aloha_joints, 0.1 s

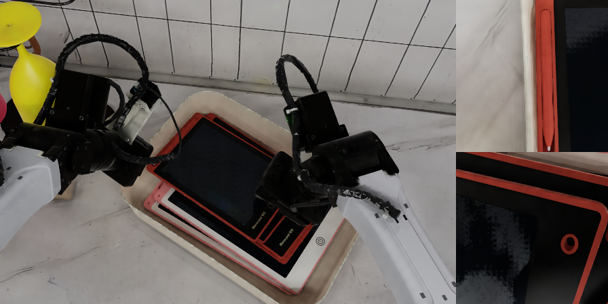R joints 26 152 147 -67 -14 49, 498 -12 52, 15 36 -92, -32 -86 -39, 43. L joints -6 126 100 -31 12 17, 542 209 76, 50 -28 -82, -48 -88 1, 3. Camera 160 24 766, 50 6 -86, 13 -99 1
[-0.111, 2.196, 1.743, -0.542, 0.212, 0.302, 0.03, 0.449, 2.649, 2.569, -1.167, -0.250, 0.860, 0.47]

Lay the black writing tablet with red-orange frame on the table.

[-0.111, 2.196, 1.743, -0.542, 0.212, 0.302, 0.00, 0.461, 2.684, 2.632, -1.217, -0.309, 0.813, 0.48]
